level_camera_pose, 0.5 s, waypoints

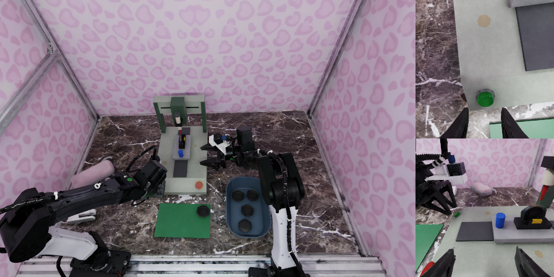R -44 772 528, -99 13 2, 2 2 100, 68. L -227 823 420, 6 86 50, 99 1 -13, 39. Camera 898, -3 78 62, 100 3 0
R489693382401513502502502600068 L443706355506586550599501487039

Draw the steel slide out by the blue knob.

R489693382401513501502502600068 L446695364536577552588491453040
